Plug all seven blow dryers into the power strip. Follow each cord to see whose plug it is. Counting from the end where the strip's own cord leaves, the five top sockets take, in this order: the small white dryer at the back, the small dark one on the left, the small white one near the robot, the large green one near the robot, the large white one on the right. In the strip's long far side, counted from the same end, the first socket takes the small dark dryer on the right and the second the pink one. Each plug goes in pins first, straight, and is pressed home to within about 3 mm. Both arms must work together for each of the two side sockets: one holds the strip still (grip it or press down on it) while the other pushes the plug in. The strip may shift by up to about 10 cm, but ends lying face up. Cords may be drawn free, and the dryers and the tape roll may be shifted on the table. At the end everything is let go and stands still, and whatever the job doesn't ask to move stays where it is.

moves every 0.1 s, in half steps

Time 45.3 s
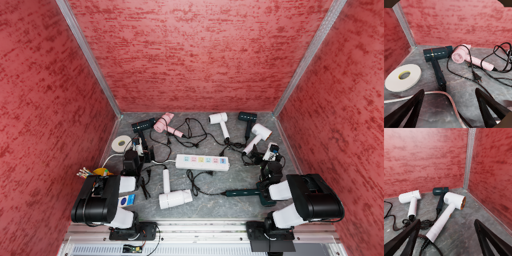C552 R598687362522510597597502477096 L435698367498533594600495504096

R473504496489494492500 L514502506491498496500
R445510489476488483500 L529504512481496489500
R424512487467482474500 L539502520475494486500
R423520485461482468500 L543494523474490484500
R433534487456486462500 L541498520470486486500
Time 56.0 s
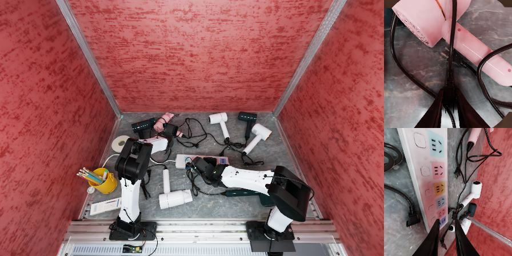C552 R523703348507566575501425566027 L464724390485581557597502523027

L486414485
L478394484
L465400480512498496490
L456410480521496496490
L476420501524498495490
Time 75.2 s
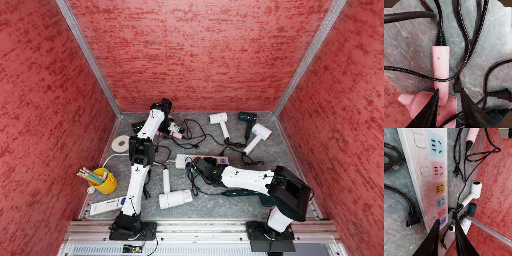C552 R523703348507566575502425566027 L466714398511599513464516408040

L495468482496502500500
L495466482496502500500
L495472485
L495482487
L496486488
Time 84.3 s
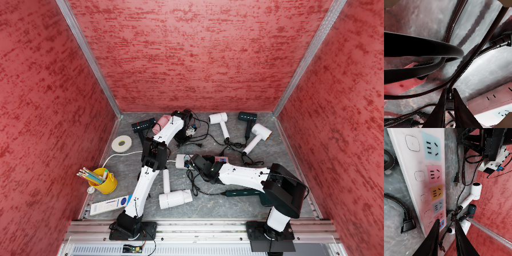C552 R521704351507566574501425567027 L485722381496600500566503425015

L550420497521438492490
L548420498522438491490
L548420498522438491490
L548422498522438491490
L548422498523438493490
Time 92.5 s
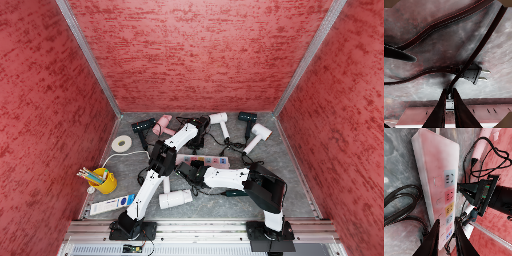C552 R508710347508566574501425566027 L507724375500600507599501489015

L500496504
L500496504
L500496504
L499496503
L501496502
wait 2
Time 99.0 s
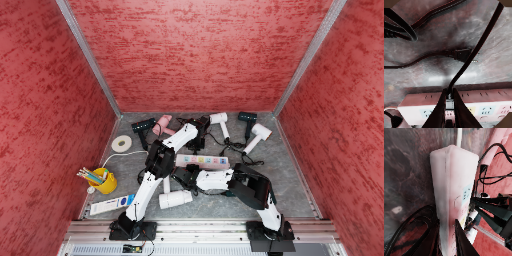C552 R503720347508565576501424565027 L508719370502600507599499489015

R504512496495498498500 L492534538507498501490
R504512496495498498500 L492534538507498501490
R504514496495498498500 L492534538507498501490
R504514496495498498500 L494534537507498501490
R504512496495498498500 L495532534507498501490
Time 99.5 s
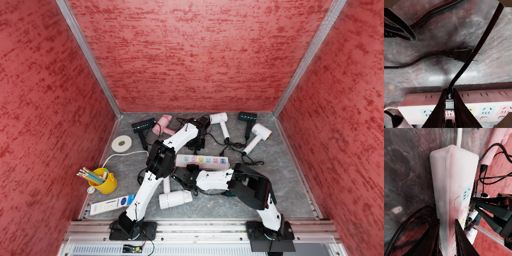C552 R503720347508565576501424565027 L508719370501600506599500489015

R504512496495498498500 L496532531507498501490
R504512496495498498500 L496532531509498500490
R504514496495498498500 L496530531509498500490
R504512496495498498500 L496532529509498500490
R504512496495498498500 L497532530509498500490
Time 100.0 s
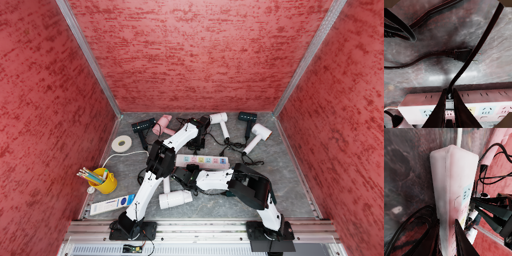C552 R503720347508565576501424565027 L508719370501600506599499489015

R504512496495498498500 L498530528508498498490
R504514496495498498500 L498530528508498498490
R504512496495498498500 L498530528508498498490
R504512496495498498500 L498530528509498500490
R504512496495498498500 L498530528509498500490
R504514496495498498500 L498530528509498500490
R504512496495498498500 L496530529509498500490
R504514496495498498500 L500500500500500500490
R504512496495498498500
R504512496495498498500
R504514496495498498500 L498502505
R504512496495498498500 L496498511504498503490
R504512496495498498500 L496496515505496502490
R504514496495498498500 L496494518510496502490
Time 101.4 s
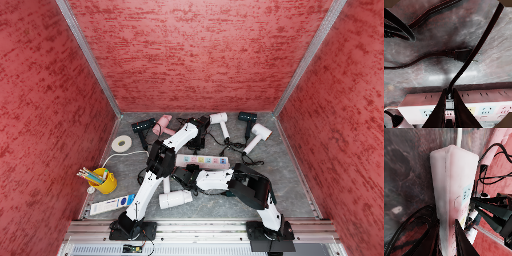C552 R503720347508565576501424565027 L508719370501600505599499489015

R504512496495498498500 L497492521512496501490
R504514496495498498500 L496492524515498499490
R504512496495498498500 L494490528518498500490
R504514496495498498500 L493490530518498500490
R504512496495498498500 L492490533519498502490
R504512496495498498500 L490492538519498502490
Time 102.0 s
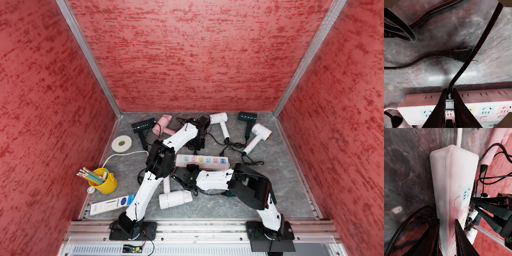C552 R503720347508565576501424565027 L508719370502600506599499489015

R504514496495498498500 L489494541519496502490
R504512496495498498500 L489498541519496502490
R504514496495498498500 L488504542519496502490
R504514496495498498500 L488510542517496503490
R504514496495498498500 L488516542516496501490
R504512496495498498500 L488516542516496501490
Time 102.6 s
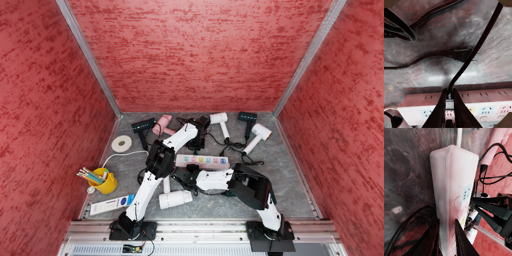C552 R503720347508565576501424565027 L508719370502600506599498489015

R504512496495498498500 L489522541514496502490
R504514496495498498500 L488528539514496502490
R504512496495498498500 L488528539514496502490
R504512496495498498500 L488528539514496502490
R504514496495498498500 L488528539513496503490
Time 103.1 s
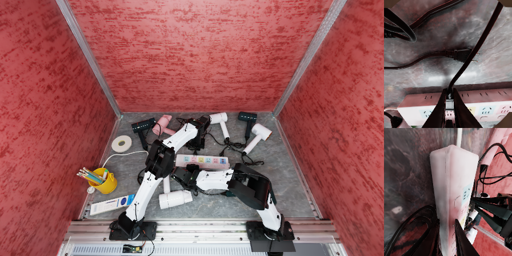C552 R503720347508565576501424565027 L508719370502600506599498489015

R504512496495498498500 L488528539513496503490
R504514496495498498500 L488528539513496503490
R504514496495498498500 L488528539513496503490
R504514496495498498500 L488526539513496503490
R504512496495498498500 L488526539513496503490
R504512496495498498500 L488528539513496503490
R504514496495498498500 L488526539513496503490
R504512496495498498500 L488526539513496503490
R504512496495498498500 L488528539513496503490
R504514496495498498500 L488528539513496503490
R504512496495498498500 L488526539513496503490
R504512496495498498500 L500500500500500500490
R504512496495498498500
R504512496495498498500
R504514496495498498500 L500502504
R504512496495498498500 L498496505504498503490
R504512496495498498500 L498488505506496504490
R504512496495498498500 L497482508506498504490
R504512496495498498500 L496476509508496503490
R504512496495498498500 L494472514513496503490
R504512496495498498500 L494470519514496502490
R504512496495498498500 L492470524516496501490
R504512496495498498500 L492468529519496502490
R504514496495498498500 L491470531521496501490
R504512496495498498500 L491470536521498503490
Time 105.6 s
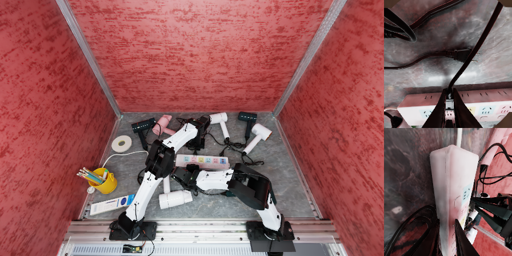C552 R503720347508565576501424565027 L508719370502600507599498489015

R504512496495498498500 L490470538521498503490
R504514496495498498500 L488472544521498503490
R504512496495498498500 L490472543521498501490
R504512496495498498500 L490472543521496501490
R504512496495498498500 L490472543519496502490
R504514496495498498500 L490472543521496501490
R504514496495498498500 L492472542519496502490
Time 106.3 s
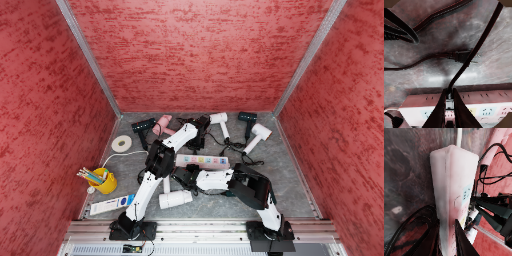C552 R503720347508565576501424565027 L507719371501600508599499489015

R504514496495498498500 L492472538519498502490
R504512496495498498500 L497472530515498499490
R504512496495498498500 L502476521513500498490
R504514496495498498500 L506476513507500496490
R504514496495498498500 L507478505505500497490
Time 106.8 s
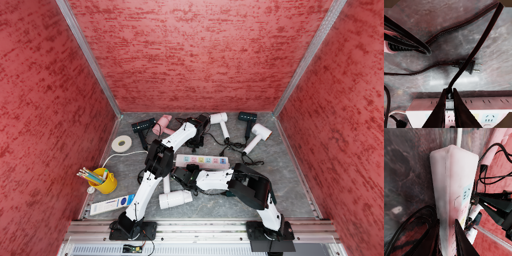C552 R503720347508565576501424565027 L506718375500599515600502490015

R504512496495498498500 L505482502
R504512496495498498500 L503488496
R504512496495498498500 L503490496
R504514496495498498500 L503490496
R504514496495498498500 L503490496
R504514496495498498500 L503492496
R504514496495498498500 L503492496
R504514496495498498500 L501490497
R504512496495498498500 L501492497
R504512496495498498500 L502492499
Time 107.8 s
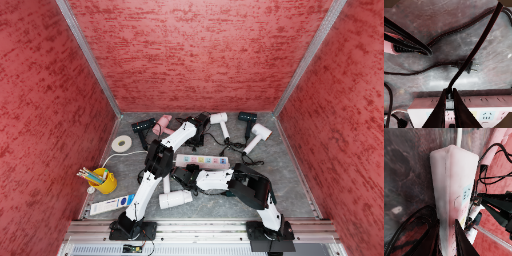C552 R503720347508565576501424565027 L506716376500599516600501490015

R504514496495498498500 L502496499
R504512496495498498500
R504514496495498498500
R504514496495498498500
R504514496495498498500 L502510499498502496490
R504514496495498498500 L502518499
R504514496494498496500 L502526499
R504512496495498498500 L502532499496502497490
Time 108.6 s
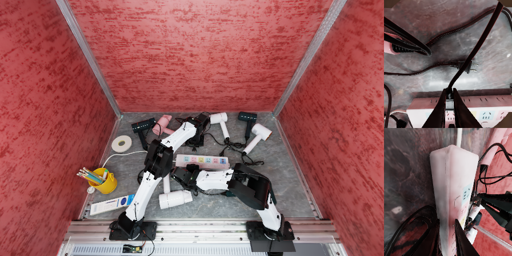C552 R503720347508565576501424565027 L506717375501599515600500490015

R504512496495498498500 L502528499
R504512496495498498500 L502528499
R504514496494498496500 L499534498495500498490
R504512496495498498500 L498536496493500499490
R504512496495498498500 L498536496493500499490
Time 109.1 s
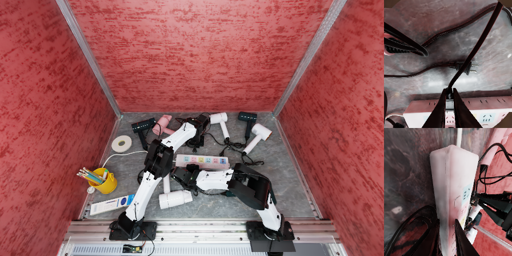C552 R503720347508565576501424565027 L507718375502599515599499490015

R504514496495498498500 L496542496493500499490
R504514496495498498500 L496542496492500502490
R504514496494498496500 L495546494492500502490
R504512496495498498500 L495542494492500502490
R504512496495498498500 L495542494492500502490
R504514496495498498500 L493542495492500502490
R504514496495498498500 L493542495492500502490
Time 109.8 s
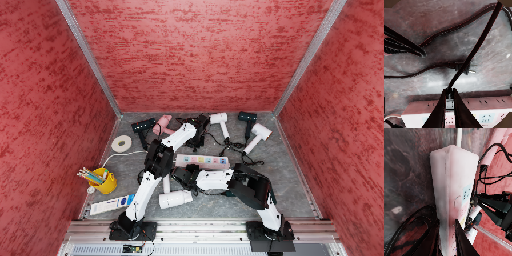C552 R503720347508565576501424565027 L508718376503599515599498490015

R504512496495498498500 L493542495492500502490
R504512496495498498500 L493540495492500502490
R504512496495498498500 L493536495493500504490
R504512496494498496500 L495528494493500504490
R504514496494498496500 L496516496
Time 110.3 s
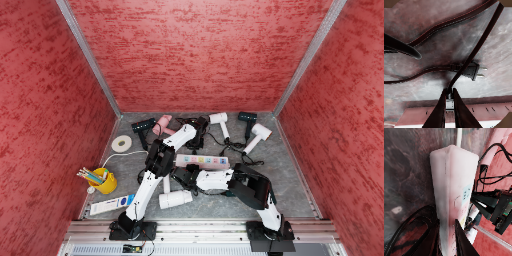C552 R503720347508565576501424565027 L507724375503599512599498490015

R504514496495498498500
R504512496495498498500 L500494500
R504514496495498498500 L500494500
R504514496494498496500 L500492500
R504514496494498496500 L501494502
R504512496495498498500 L501492502
R504512496495498498500 L502494504
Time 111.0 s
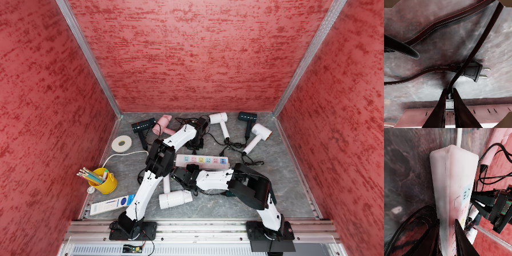C552 R503720347508565576501424565027 L507724374502599511599499490015

R504512496495498498500 L502494504
R504514496494498496500 L502496504
R504514496494498496500
R504512496495498498500
R504514496494498496500
R504512496495498498500 L499500498503500501490
R504512496495498498500 L500500496504500500490
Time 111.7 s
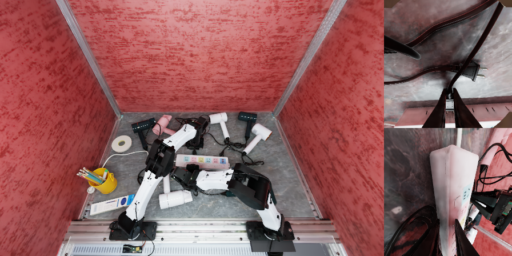C552 R503720347508565576501424565027 L507723375503599511599498490015

R504512496495498498500 L498500492
R504514496494498496500 L498496492507500501490
R504514496494498496500 L500492491507502501490
R504514496495498498500 L499494489507500501490
R504514496495498498500 L497494490
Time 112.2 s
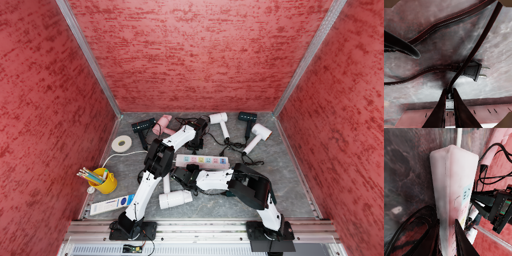C552 R503720347508565576501424565027 L507724374504599513599497490015

R504512496495498498500 L496496491
R504512496495498498500 L496498491
R504514496494498496500 L495498489
R504512496495498498500 L495500489
R504512496495498498500 L494500487
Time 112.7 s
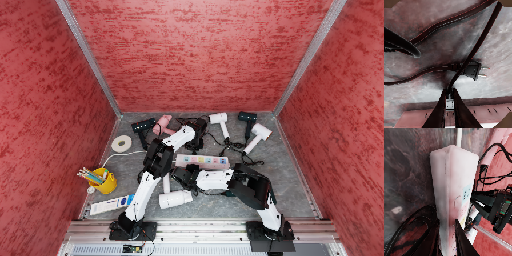C552 R503720347508565576501424565027 L507724374505599514599497490015

R504514496494498496500 L495500485
R504514496494498496500 L494500483
R504514496495498498500 L494498479
R504512496495498498500 L495498476
R504512496495498498500 L493498472
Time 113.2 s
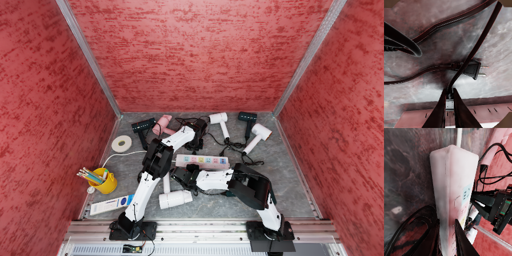C552 R503720347508565576501424565027 L507724374505599516599497490015

R504512496495498498500 L495498471
R504514496494498496500 L495498473
R504512496495498498500 L496498475
R504512496495498498500 L496498475
R504512496495498498500 L496498475496500504490
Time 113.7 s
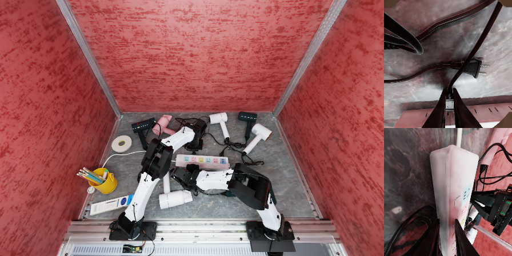C552 R503720347508565576501424565027 L506724374505598517599497490015

R504512496495498498500 L496498475496500504490
R504514496495498498500 L496498475496500504490
R504514496494498496500 L496498475496500504490
R504512496495498498500 L497498477494500505490
R504512496495498498500 L497500477493500504490
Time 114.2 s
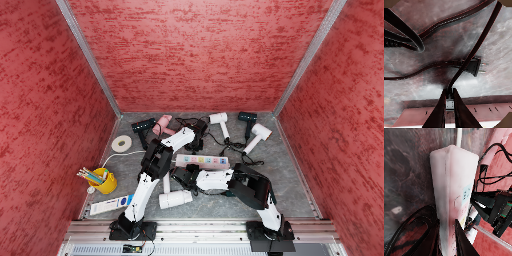C552 R503720347508565576502424565027 L506723373503598518600498490015

R504512496495498498500 L496502479492502502490
R504512496494498496500 L497502490
R504512496494498496500 L496502497
R504512496494498496500 L496502497
R504512496494498496500 L496502497
R504512496494498496500 L496502497
R504512496494498496500 L496502497
R504512496494498496500
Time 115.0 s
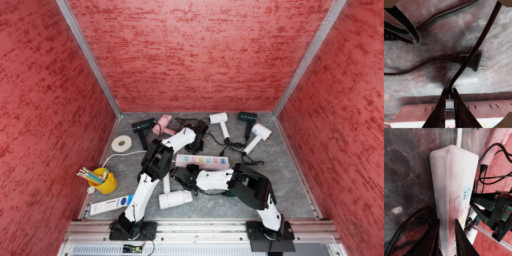C552 R503720347508565576502424565027 L506723371503599517599499490015

R504512496494498496500 L498500496
R504512496494498496500
R504512496494498496500
R504514496494498496500
R510520493494498496500 L495510471488502504490
R514528493493500495500 L491518446479504506490
R518528495493502495500 L484522419468504512490
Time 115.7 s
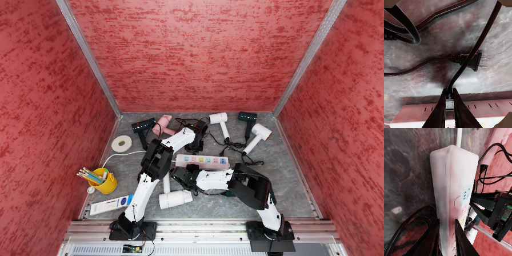C552 R503720347508565576502424565027 L506724371504599516599498490015

R521530501495502494500 L477528393456506515490
R525532505494504492500 L471530367445506519490
R529532508494506492500 L466530347437506521490
R528532506494504492500 L467530349439506522490
R528532506494504492500 L467530358441506521490
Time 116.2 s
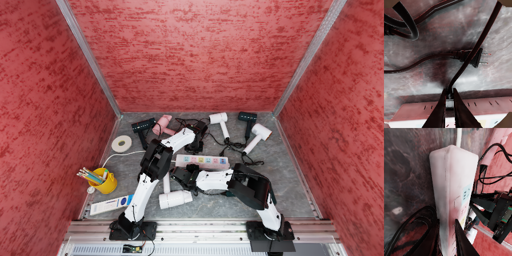C552 R503720347508565576502424565027 L506724370504599515599497490015

R529532508494504492500 L467530358441506521490
R529532508494504492500 L467530358442506523490
R529532508494504492500 L467530358442506523490
R529532508494504492500 L467530358440506523490
R529532508494504492500 L467530358440506523490
R529532508494504492500 L467530358440506523490
R529532508494504492500 L467530358439506522490
R529532508494504492500 L467530358440506523490
R529532508494504492500 L467530358440506523490
R529532508494504492500 L467530358440506523490
R529532508494504492500 L467530358439506522490
R500500500500500500500 L500500500500500500490
hold
L500502496
L501502493
L501502493498500501515
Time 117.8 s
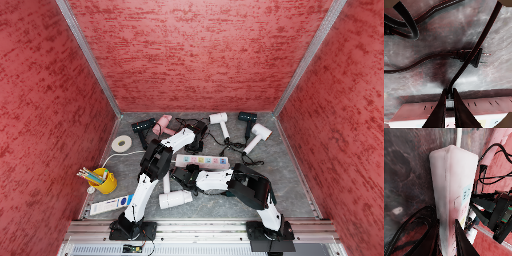C552 R503720347508565576502424565027 L506723370504599515599497490015

L501502493498500501515
L501502493498500501514
L508496512
L508496512506500499500
L508496512
L508478516506500499500
L509460522508500498500
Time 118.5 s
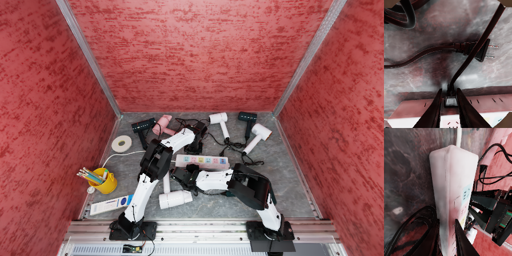C552 R503720347508565576502424565027 L505724367503599511599498489029

L509432527518500495500
L512412537530500494500
L512420541532500493500
R501478493 L504406547544504494500
R501456484 L494404550549506495500
